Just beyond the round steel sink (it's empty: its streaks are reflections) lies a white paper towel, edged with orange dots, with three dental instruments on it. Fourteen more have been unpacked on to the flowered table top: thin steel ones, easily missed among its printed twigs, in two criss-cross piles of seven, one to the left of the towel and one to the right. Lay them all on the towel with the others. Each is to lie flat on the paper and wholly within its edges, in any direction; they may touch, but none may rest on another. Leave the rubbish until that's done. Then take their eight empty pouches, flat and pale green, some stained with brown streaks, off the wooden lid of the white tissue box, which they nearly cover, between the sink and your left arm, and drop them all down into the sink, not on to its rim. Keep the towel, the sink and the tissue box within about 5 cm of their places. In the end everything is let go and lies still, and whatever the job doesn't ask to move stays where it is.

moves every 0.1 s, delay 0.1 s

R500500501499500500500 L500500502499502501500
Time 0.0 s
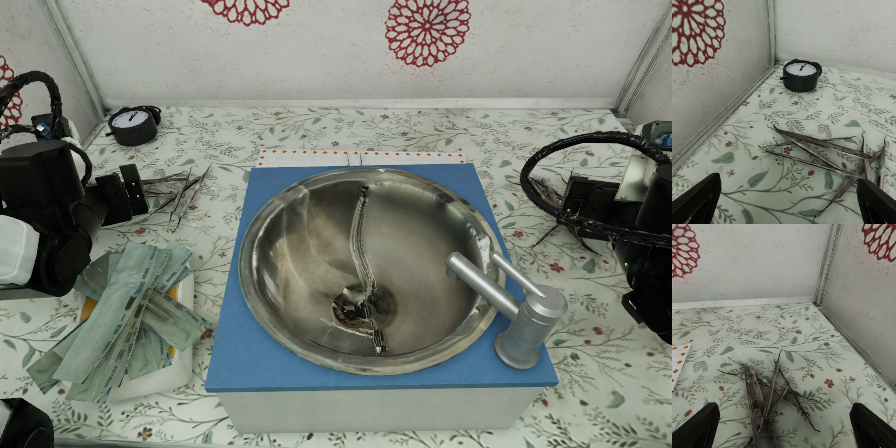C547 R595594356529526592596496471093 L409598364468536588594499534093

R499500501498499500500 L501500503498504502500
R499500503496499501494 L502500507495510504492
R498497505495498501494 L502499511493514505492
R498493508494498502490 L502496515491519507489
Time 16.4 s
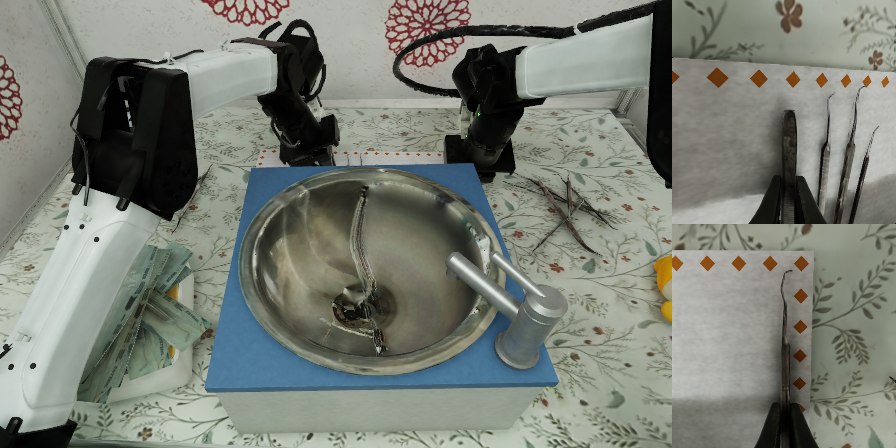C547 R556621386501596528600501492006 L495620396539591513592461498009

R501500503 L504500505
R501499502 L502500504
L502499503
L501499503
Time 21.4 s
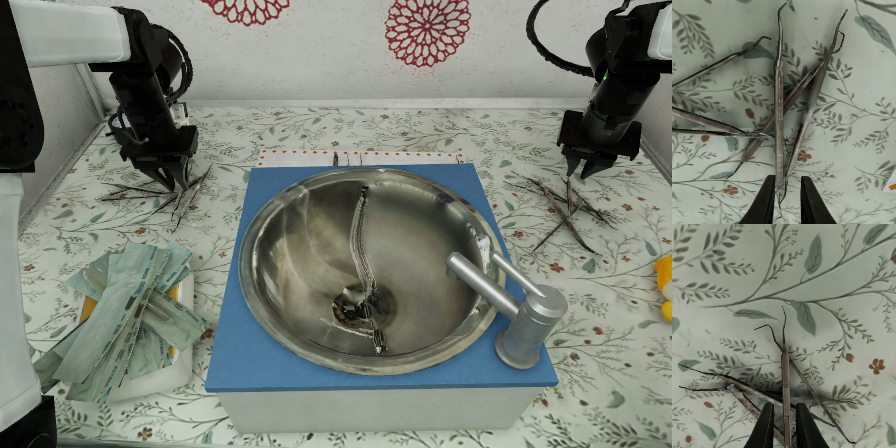C547 R599611380511598518590499456016 L432612378499600501600501507017

R500503499 L496494499
R500502498 L496493498
R500500498 L496491498
R500499498 L496490497
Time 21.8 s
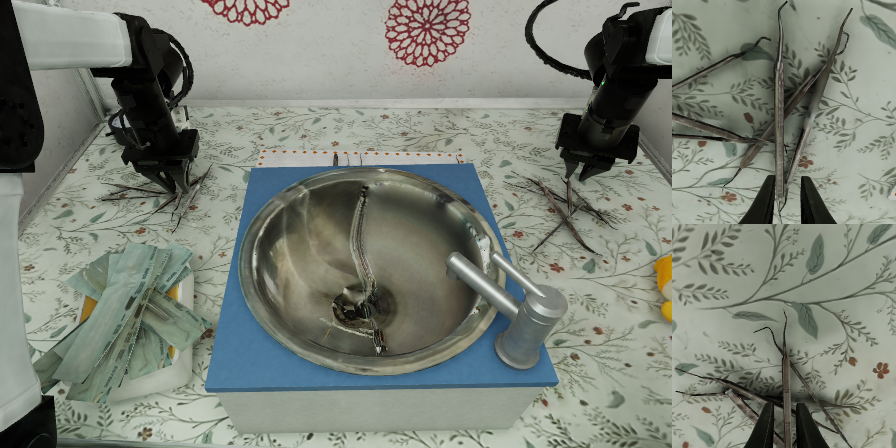C547 R599612381511598519590499456016 L432614378499600502600501507017

R500499497 L496490497
R500499497 L496490496
R500499497 L496489496
R500497499 L496489497
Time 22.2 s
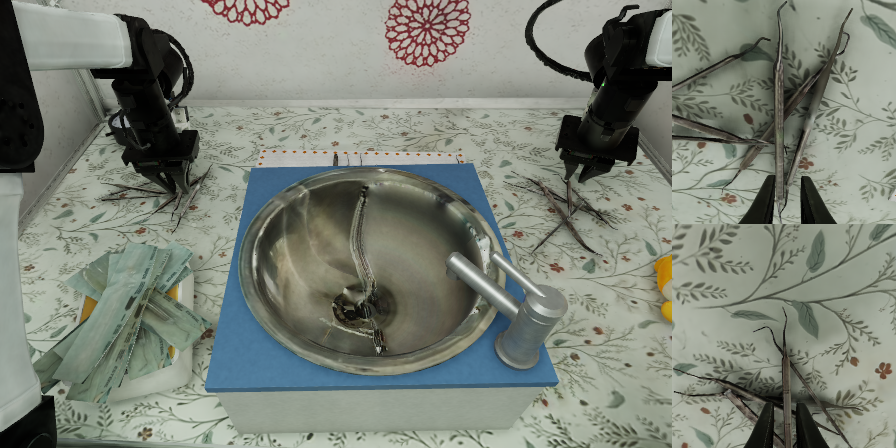C547 R599613380510598519590500456016 L432614378499600502600501507017

R500495500 L497489499
R500495501 L498493499
R500495501 L500499498
R500495501 L500502498
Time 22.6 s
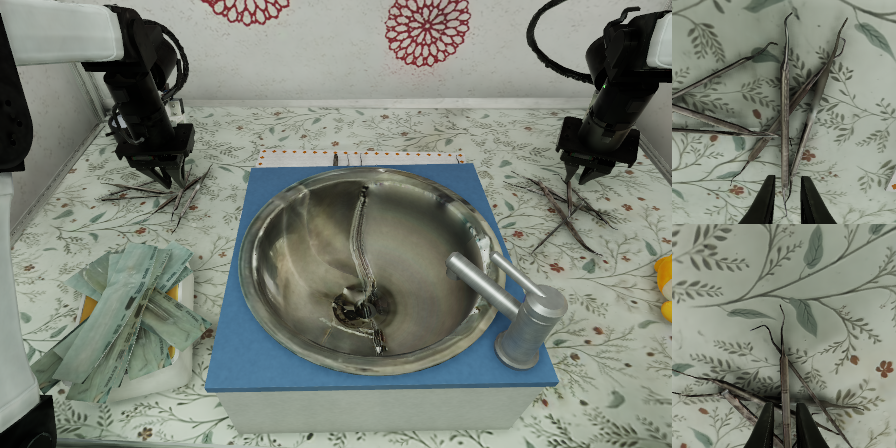C547 R600614380509598519589500455016 L431611378498600505600501507017

R500495500 L500502498
R500497500 L500502498
L500502499
L500502499
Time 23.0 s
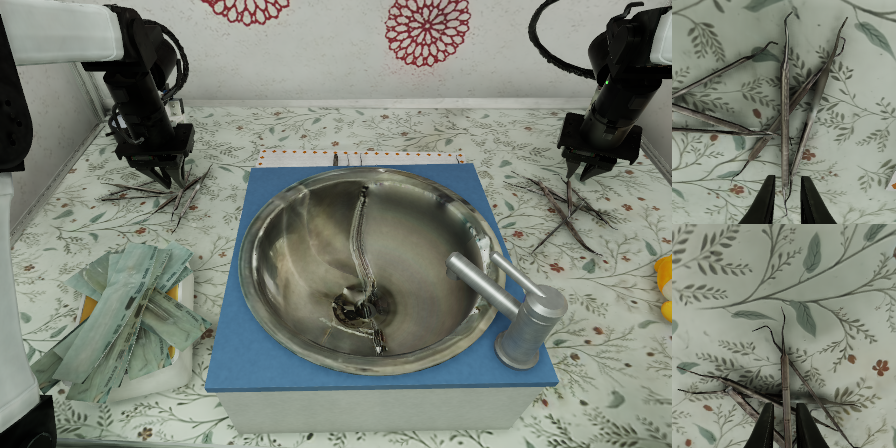C547 R600612380509598520589501455016 L431611378498600505600501506017

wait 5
R498508499499499499500 L498506500500499499509
R497512498499497499500 L496511500500499499509
R495515497499497499500 L495513501500499499506
R496511500500497499500 L497509504
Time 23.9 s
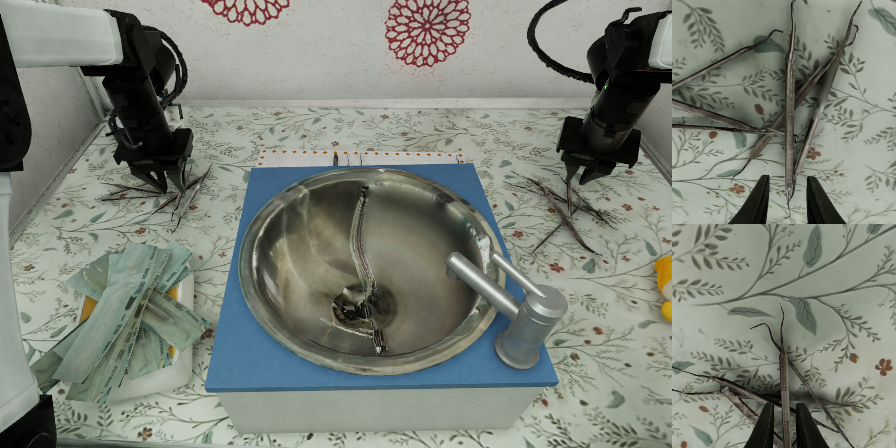C547 R599614379509598519589500455016 L430613377498600502600502507025

R497509503501497499500 L500509506
R498508504 L501511505
R498510503 L502514504
R498509502 L502512504
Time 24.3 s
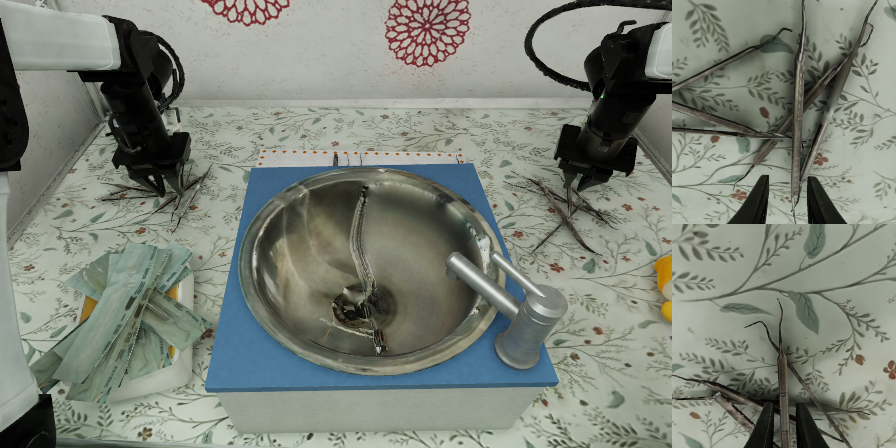C547 R599617379509598519589500455016 L429614377498600503600501508026

R498509503 L502513504
R498511503 L502514504
R498511502 L502513504
R498510501 L502512504
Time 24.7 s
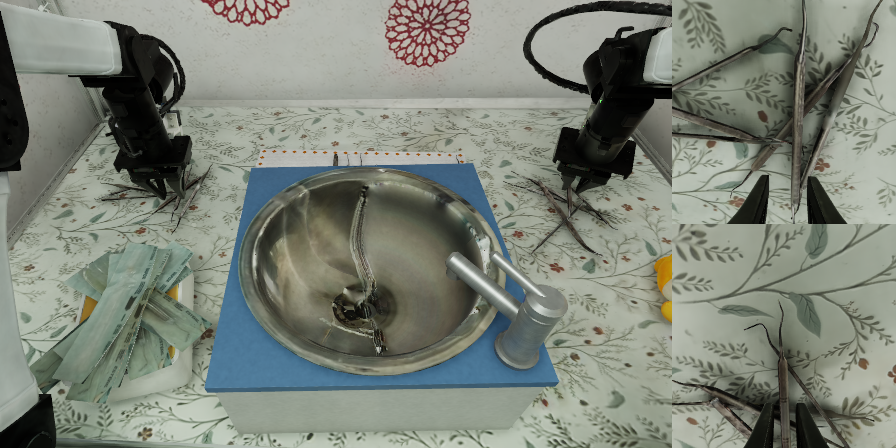C547 R599618379510597520589501455016 L429615377498600504600501508026

R498509501498498499500 L502511503
R498509500498498499500 L502511502
R498509500498498499500 L502511502
R498509500498498499500 L502510502
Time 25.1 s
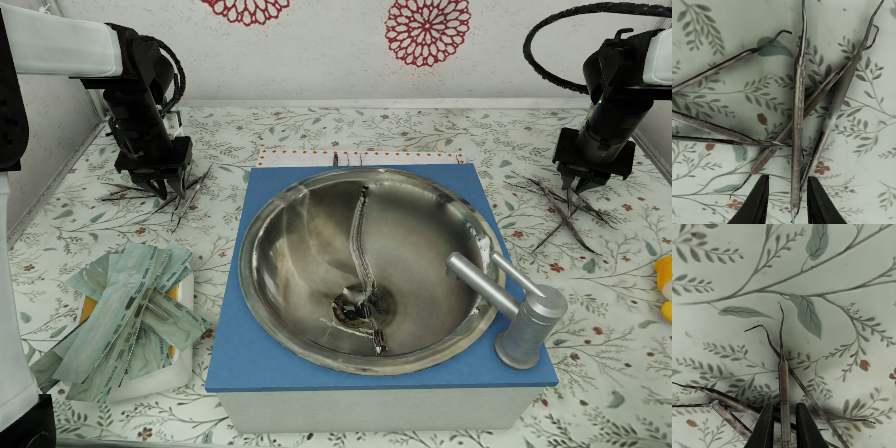C547 R599618379510597521589501455016 L429616377498600505600501508026

R498509500498498499500 L501509502
R498508500498498499500 L501505501
R499506500 L501502501
R500502500
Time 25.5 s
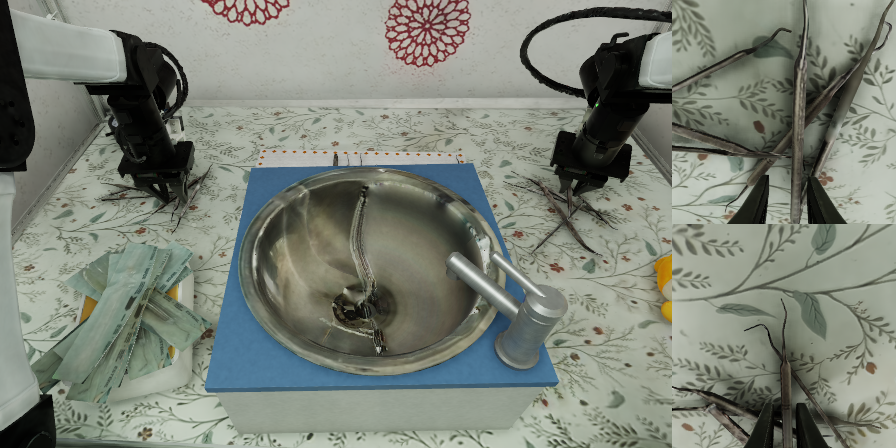C547 R599620379509598520590500456016 L429618378498600504600501508026

hold
hold
hold
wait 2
R500499501500500500484 L501500500500500500474
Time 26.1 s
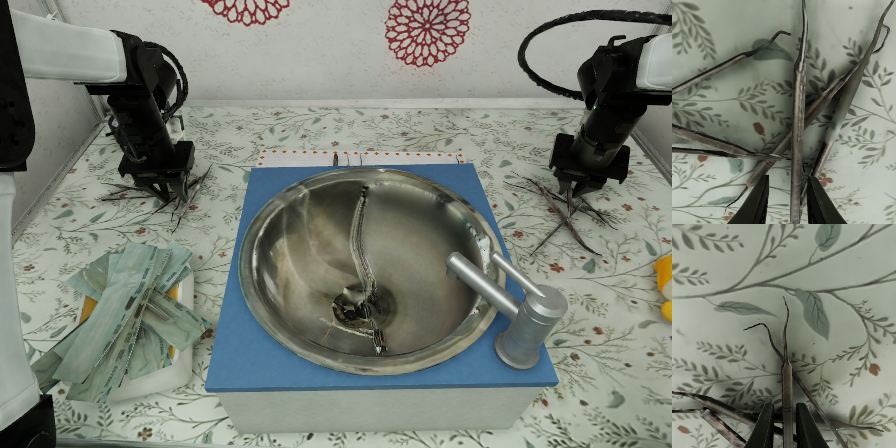C547 R599620379510598519590499457016 L429618378498600504600501508026

R500499501500500500484 L501500500500500500474
R500499501500500500494 L501500500500500500491
R500498501500500500495 L500499500500500500495
R500492501500500500495 L500491500500499500495
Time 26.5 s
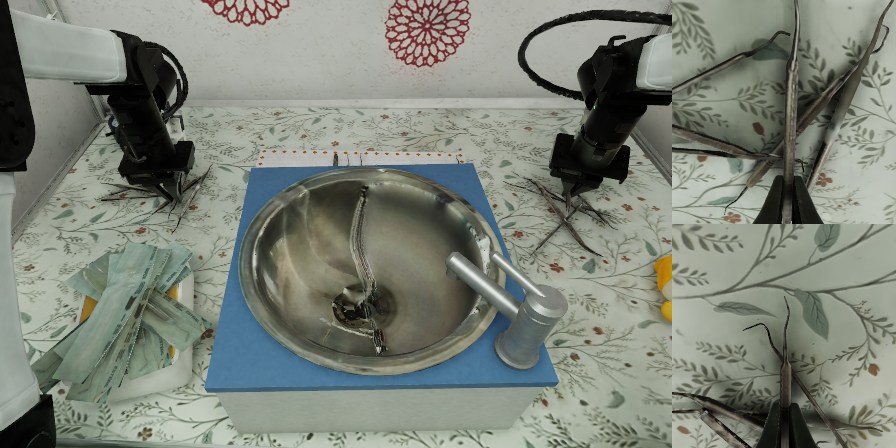C547 R599620379510598519590499457006 L429618378499600504600501508006

R500486501 L500484500500499500495
R499471501 L502467501
R498460499 L504451504
R491455499501497500495 L516447508503501500495
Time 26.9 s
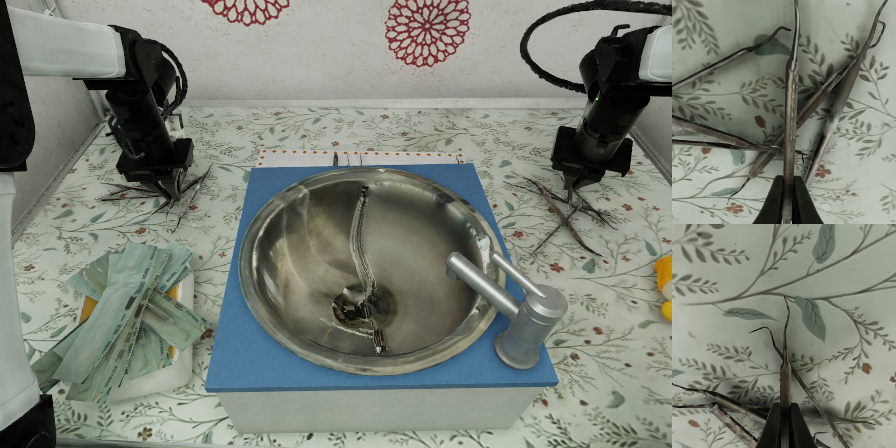C547 R599616380510598520590499457006 L429615378499600503600501508006

R484455497501495500495 L527451508503501499495
R474463496502493500495 L540465505502502499495
R468467499503492500495 L546475504501502498495
R465472501505491500495 L546485504500501498495
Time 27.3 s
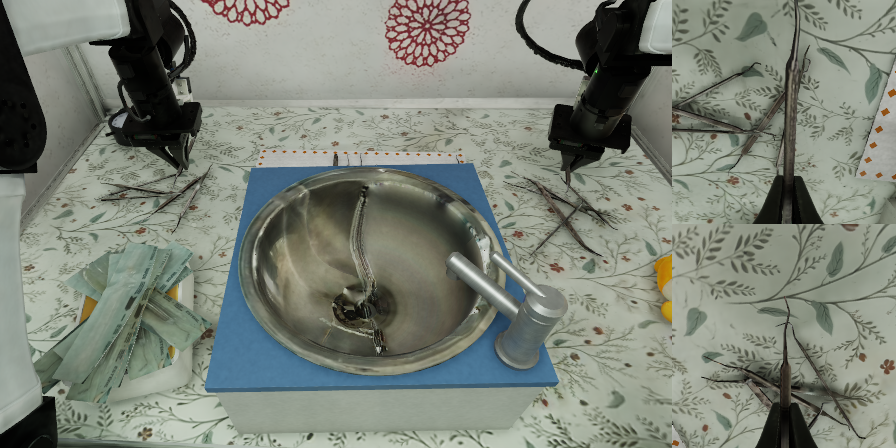C547 R594608382509598520592499462006 L437602382499600508600500504006

R475476501505494500495 L532492503
R474478503505494500495 L532495503500498498495
R472478505506494500495 L534495503501498499495
R466479507507492500495 L542494506503499498495
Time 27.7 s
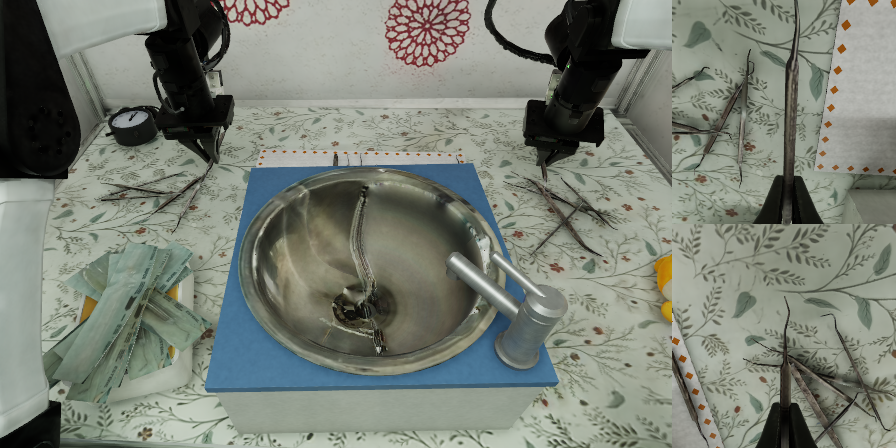C547 R584606383508597522595499470006 L449601382501600507600499501006

R470480506507494500495 L537493506503499498495
R470482508507494501495 L537494505503499498495
R470483511508494501495 L536494506503498499495
R466484513508494501495 L541495507503498499495
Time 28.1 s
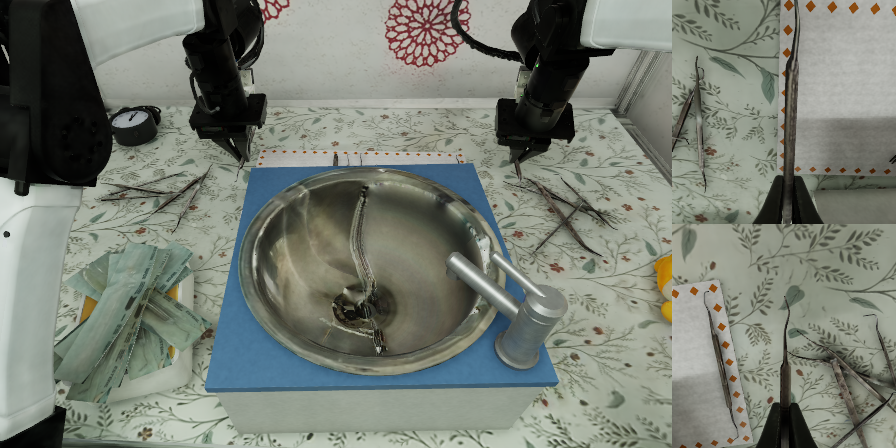C547 R573605384506597524598499479006 L462601383503600509600497498006

R471487511507495501495 L534495505
R471493511506496501495 L536497503502499499495
R472500510505496500495 L535498502
R469504511505496500495 L540499504502499499495
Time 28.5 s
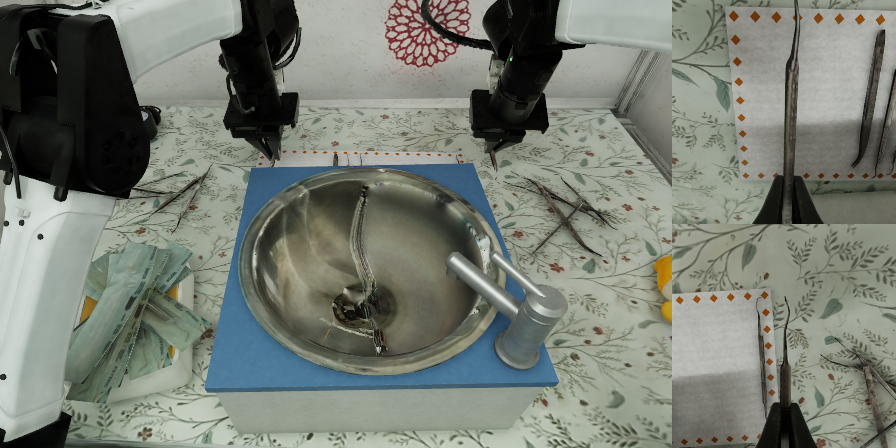C547 R562602387504595530599500487006 L474601384505599511600495496006

R475504510504498500495 L532499502
R478510510504499501495 L531507499
R483515511504500501495 L528513500501498500495
R488514509504501501495 L521511502502497500495
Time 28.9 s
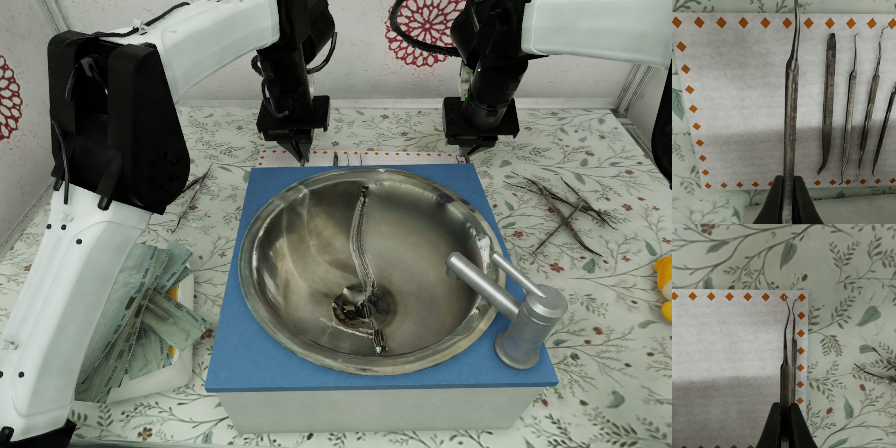C547 R553605389503595532600500493006 L485604385506599512600494494006

R494520507503502501495 L515516503502497500495
R496524504502502501495 L509517505503497500495
R499527502 L505520506503497500495
R500527502 L504518506504498500495
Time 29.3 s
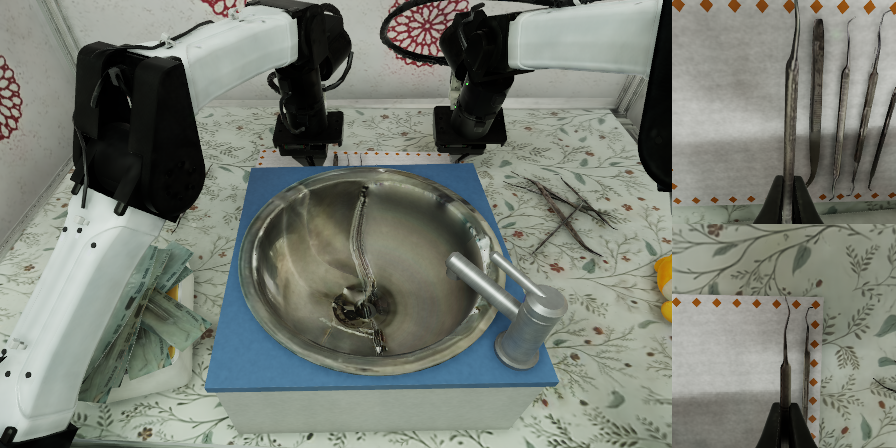C547 R551610391502594534600500494005 L489611383506599510600494495006

R499521502 L505510508505498499495
R499515503501502501495 L505504508506498499495
R499512502501502502495 L506499509506498499495
R500512501 L505498507505498499495
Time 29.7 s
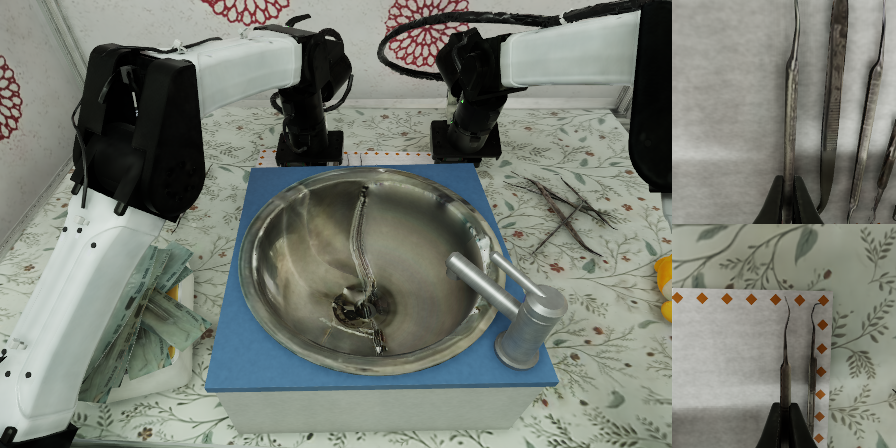C547 R551616391503594534600500494005 L489618383506599509600495495006

R500514500 L505497507505499499495
R501515499 L504500505504499500495
R501515499 L503500504504499500495
R501513498 L503498504504499500495
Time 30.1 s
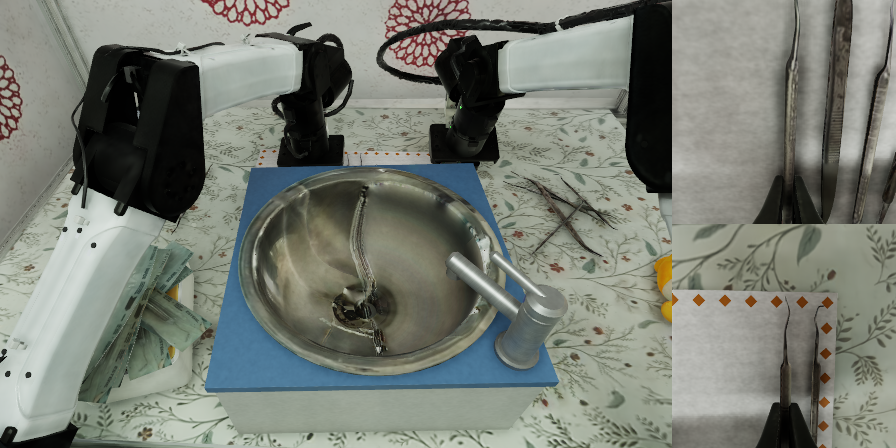C547 R551618392502594535600500494005 L490620384506599510600494496006

R500510499 L502497502503499500495
R501507499 L502497502503499500495
R501507499 L502497502
R501507498 L502497502
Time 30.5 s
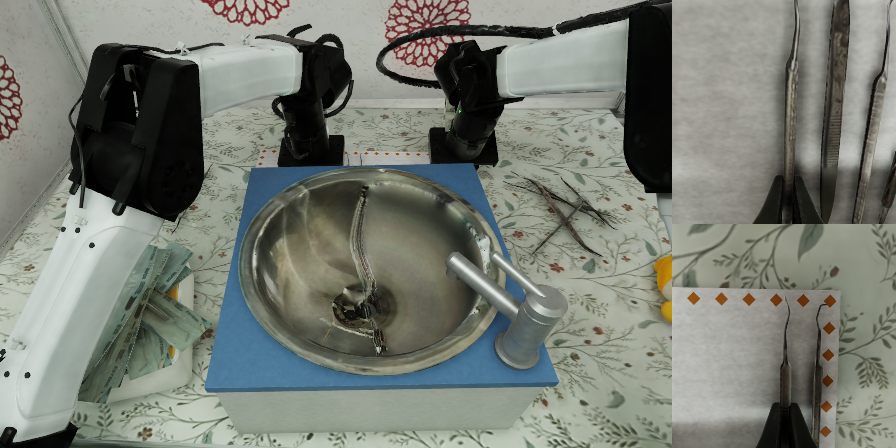C547 R551619392502594535600500494005 L490620384507599512600494495006

R501507498 L502497502
R501506498 L502497502
R500504499 L502497502
L502497502
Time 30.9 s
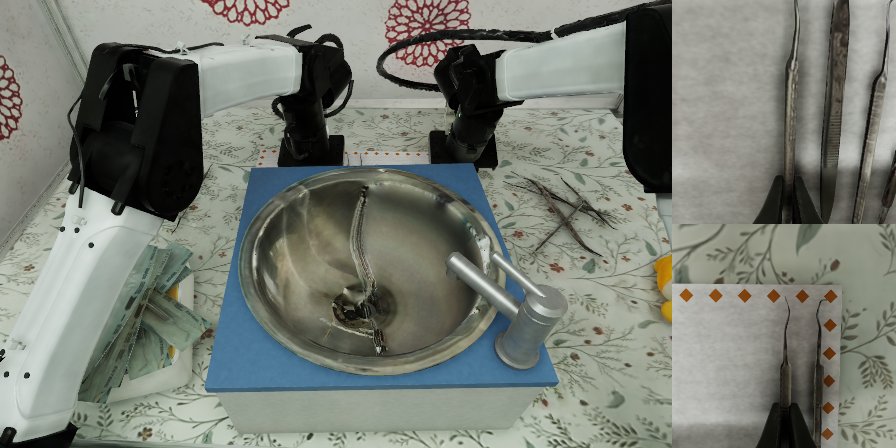C547 R551621391502594534600500492005 L490620384507599512600494495006

L502497502
L502497502
L502497502
R500500499500500500514 L502497502502499501514
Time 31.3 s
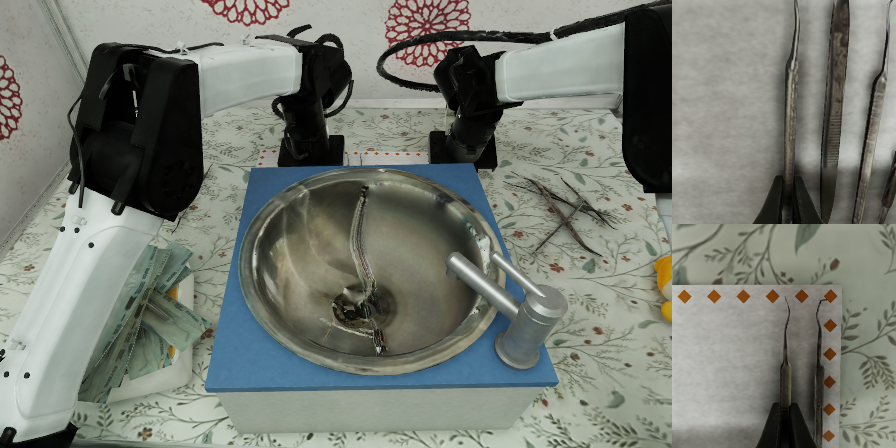C547 R551621391502594535600501492005 L490620384507599512600494495006

R500500499500500500508 L502497502502499501510
R500499500500500500505 L502497502502499501507
L499497502
L499497501
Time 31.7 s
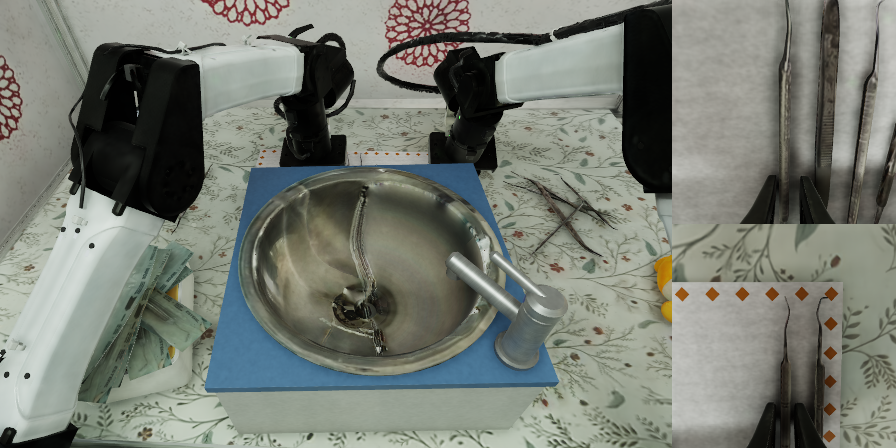C547 R551621391502594534600501492013 L491620385507599512600493495016

L500498501
L500497501
R500494500 L501490500
R500490500 L501482500
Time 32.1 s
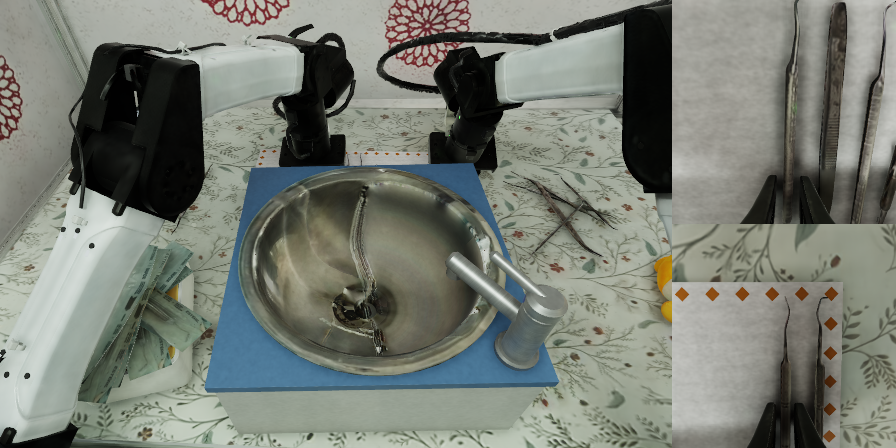C547 R551621391502594534600501492013 L490620385506599513600495496016

R500479500 L499467500501499499500
R500469500 L497455500501498499500
R502458500501501500500 L486457498500493500500
R504452498501503500500 L475462497499489501500
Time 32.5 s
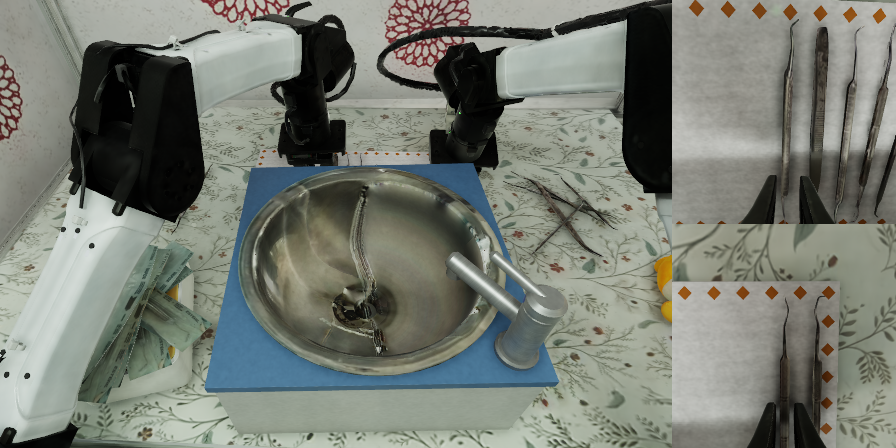C547 R551619391503594533600500491013 L491612386506599515600494497016

R509455492501505501500 L461475493498483502500
R513457489502508501500 L451475496499478502500
R511465490502507500500 L460474500502482501500
R517473487501510500517 L461474503504481500500
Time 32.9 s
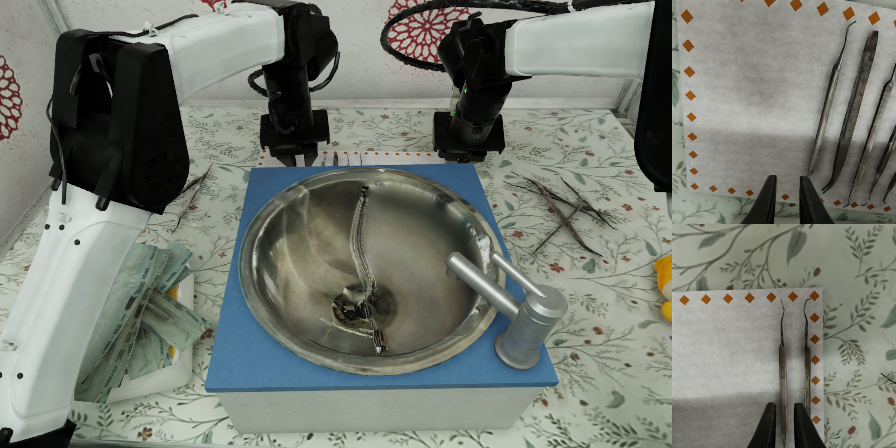C547 R551611389503594533599501488013 L481608384501599511599497512016

R524481483499513499517 L461480501504479501500
R524484485499512499509 L469485500503483501500
R527482483500514499500 L465484503504481500500
R529482482501516499500 L460483504505479500500
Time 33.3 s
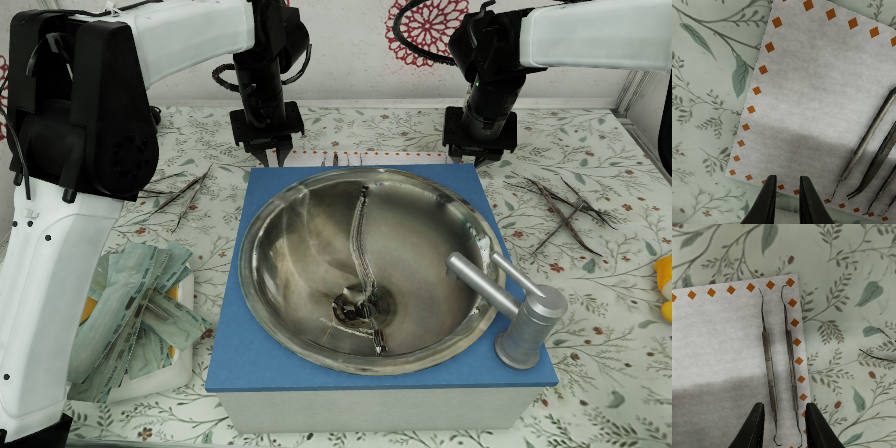C547 R555608385504595530598502479029 L471606384497599511595500530016

R524483484501513498500 L467483503505483500500
R526483484502515498500 L463482504505481501500
R528484483501516498500 L462483504506480501500
R525486484501514498500 L469485502504484501500
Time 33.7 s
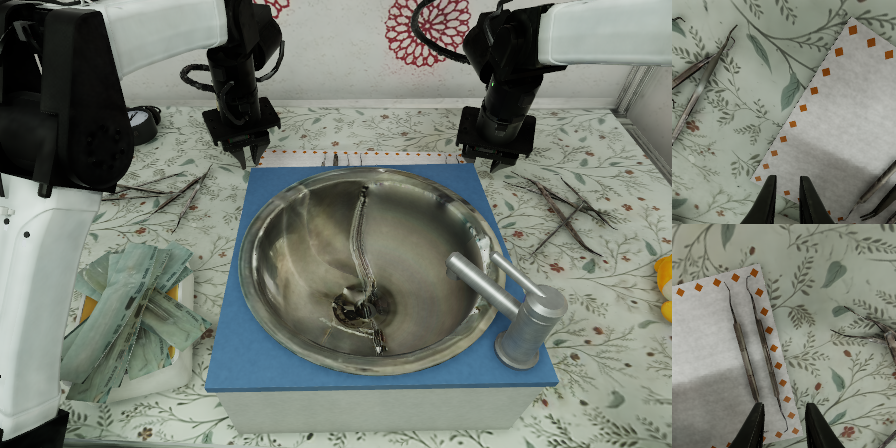C547 R560607380508596528594502467029 L461605384493599511588501547016

R527484484501515498500 L463485502504481501500
R529485482501516498500 L459485502505479501500
R525487483501513498500 L467485500504483501500
R527487481501515498500 L462485499504481502500
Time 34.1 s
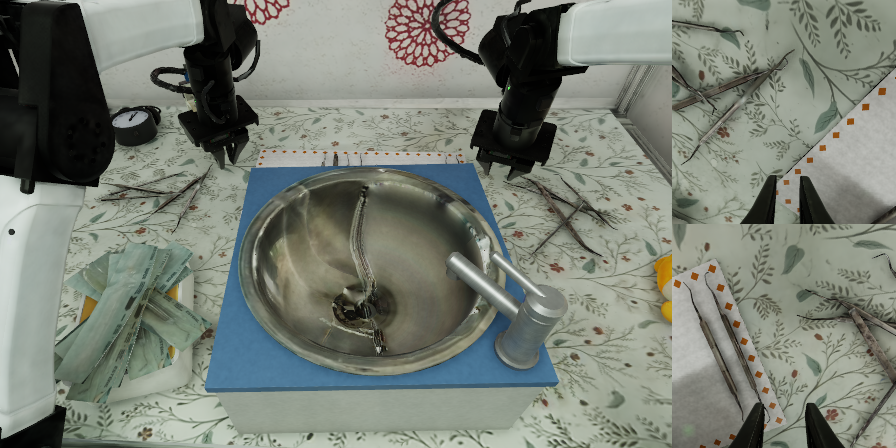C547 R566607375511596526589502454029 L450605385489599510578502562016

R529487480501516498500 L460485500504480502500
R525488483501513498500 L468486499503484502500
R527487481501515498500 L462486498503482502500
R529488479500516498500 L458487497503480502500
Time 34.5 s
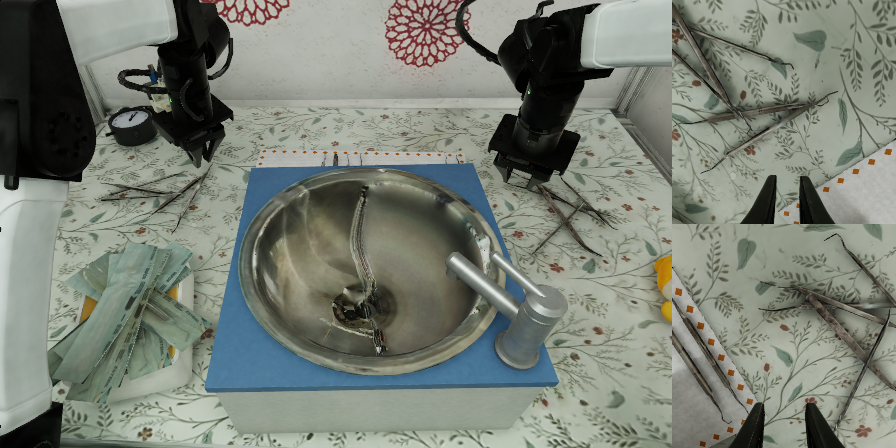C547 R572606370513596523582502443029 L440605386486599510566502575016

R525489481500513497500 L466487497503483502500
R526490480500514497500 L460487496502481502500
R526492479500514497500 L458488495502480502500
R523492481500512497500 L466488496502484502500
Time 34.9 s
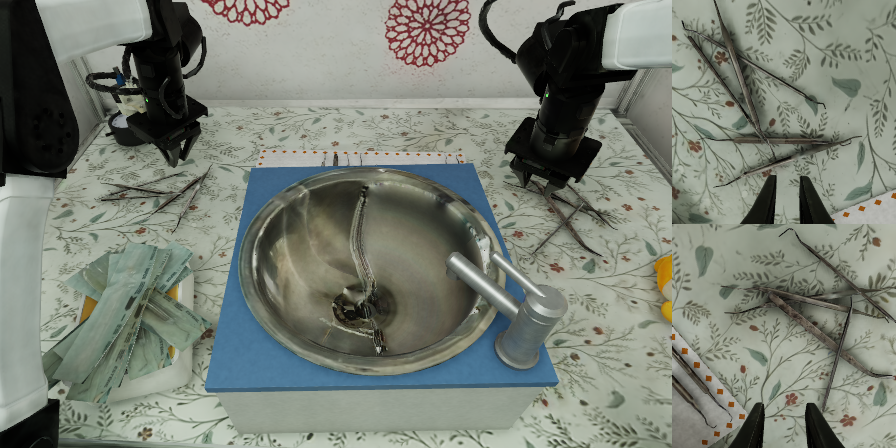C547 R577606365516597520574502433029 L430605386483598508551501586016

R523494482500511497500 L462491497502483503500
R521494484501509497500 L464493498501483503500
R518496485501508497500 L468495498501485502500
R516499490502506497500 L471503498500487502500
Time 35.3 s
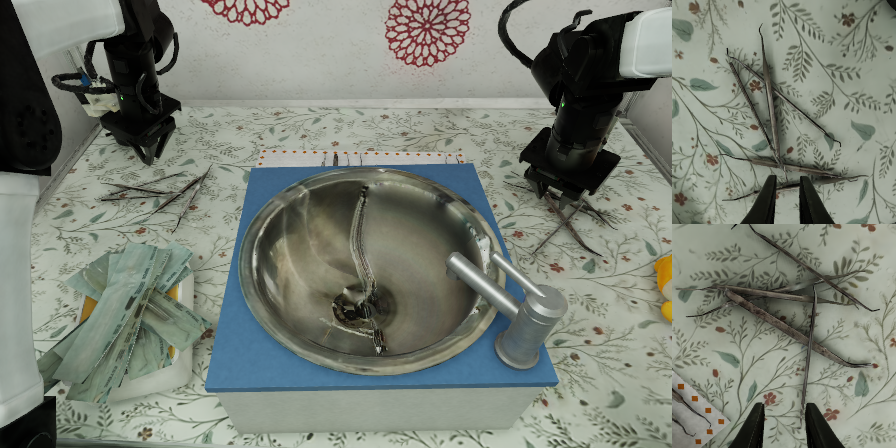C547 R582608359517597516567500426029 L420603386480598508536500593016

R513501495503505497500 L475511495498490501500
R511502496503504497500 L480514496498492501500
R510499498503503497500 L485512497498494501500
R509497500503502497500 L489513497498496501500
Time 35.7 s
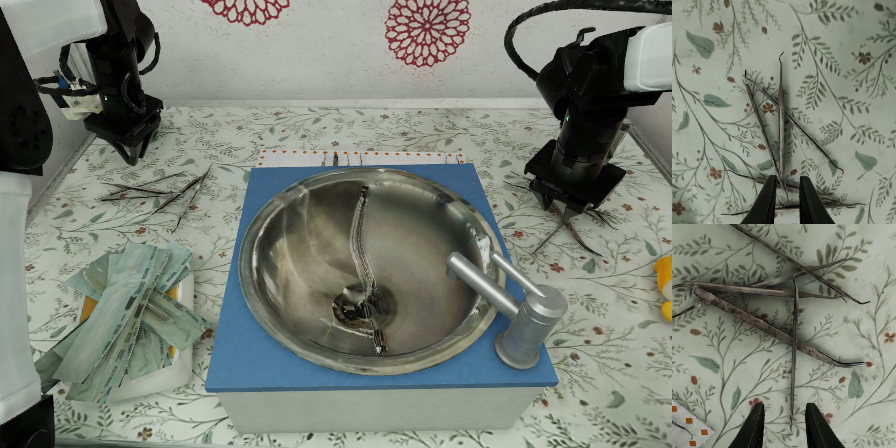C547 R583611357518597514564500424029 L414604386479598506527499596016

R509496500503502497500 L493515496498498501500
R509498499502502497500 L494517496498498501500
R509499498502502496500 L493516496
R508499498502501496500 L493513498
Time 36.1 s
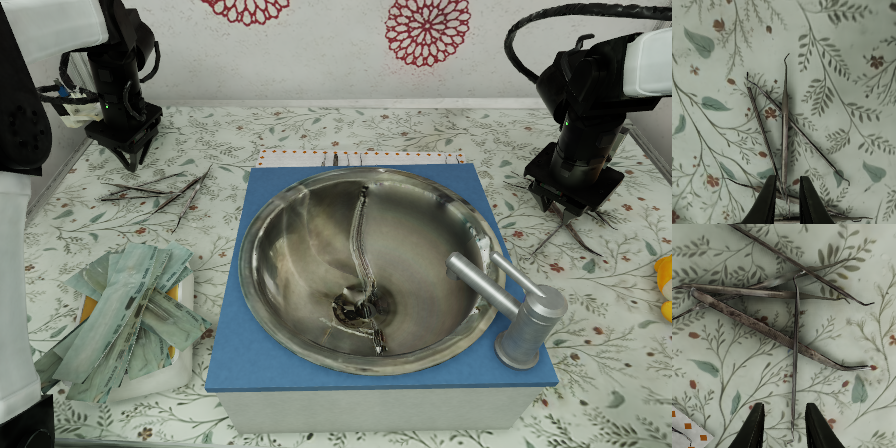C547 R584612357518597516564501423029 L413607386479598505525500597016

R508500498501501496500 L493513499
R508498499501501497500 L493511498
R508497499501501497500 L493508498
R508497498501501497500 L493507497
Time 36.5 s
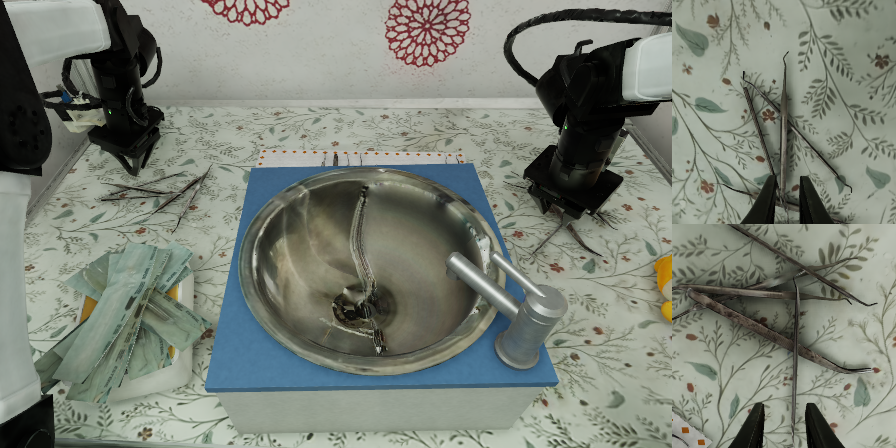C547 R584613357518597516564501423029 L413609386479598506525500597016

R508497497501501497500 L493507496
R508497497500501496500 L493507496
R508496497500501496500 L493507495497499501500
R507495498500501497500 L494506496
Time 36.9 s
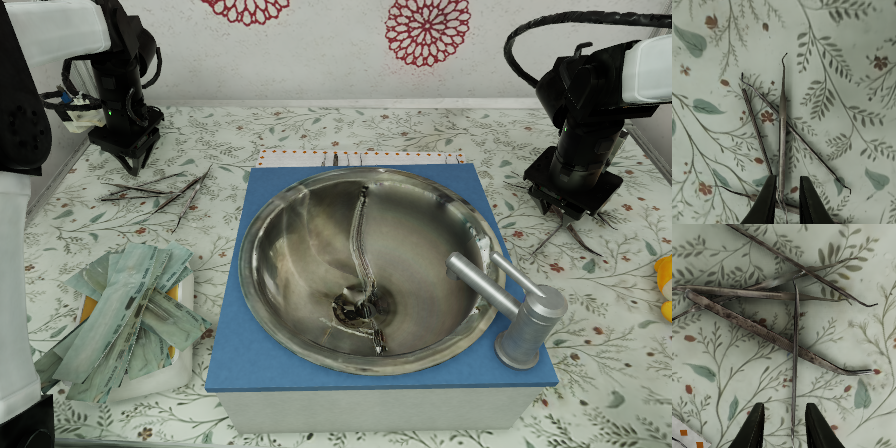C547 R584614357518597517564501423029 L412609386478597506524499597016

R505495498 L496505496
R503496498 L499502498
R501496498
R500497499
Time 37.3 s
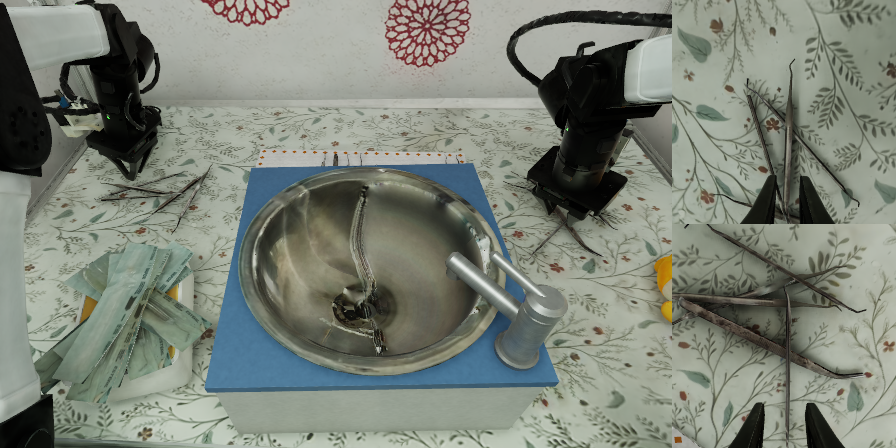C547 R586613357521596516563500422029 L411611386478597504523501597016

R499497499
hold
hold
hold
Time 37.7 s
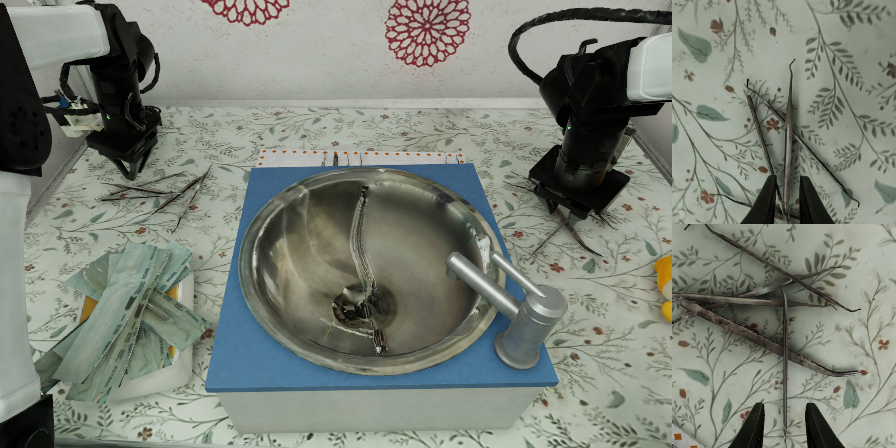C547 R586612357521596516563499422029 L411611386478597504523501597016

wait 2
R500508502 L502507500
R501514502 L503513500
R502519502501501500500 L504518499500501500500
R502521501 L504517500
R502518502 L503511502
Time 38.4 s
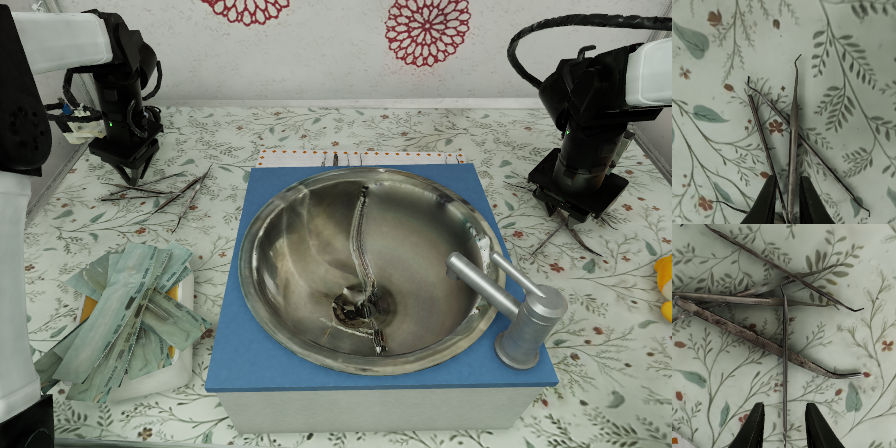C547 R586614356521596517563500422029 L411614385478597503523503597016

R502518503 L502509504
R502519503 L502509504
R502522501 L502511503
R502521500 L502509502
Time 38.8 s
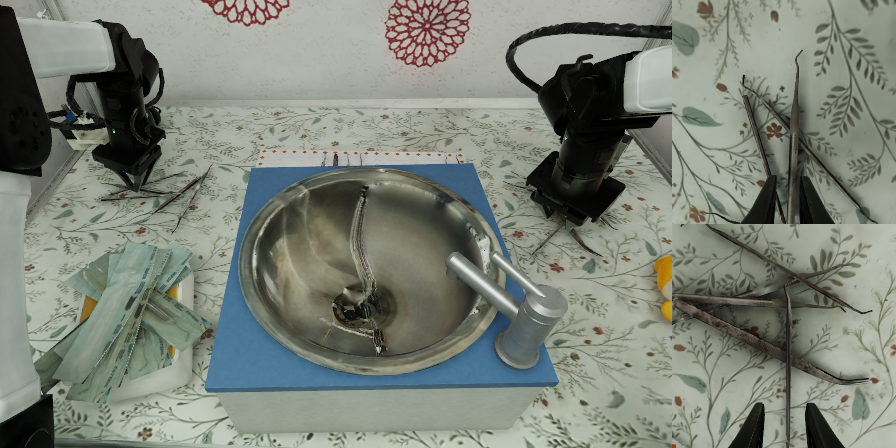C547 R586616357521596519563501422029 L411617385478597503523502597016

R503521499 L502510502
R502521499 L502511502
R502520499 L502510501
R502518499 L502508501
